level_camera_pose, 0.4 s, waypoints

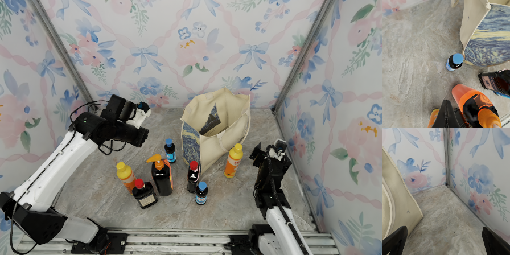R 326 641 411, 43 16 89, 89 6 -44, 92. L -178 575 430, 32 82 47, 88 -7 -47, 0. Camera 856, 0 77 64, 100 0 0
R582660353543516589589506456092 L455644358532582547588493453000

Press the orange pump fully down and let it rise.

L463636345530588537580497440000
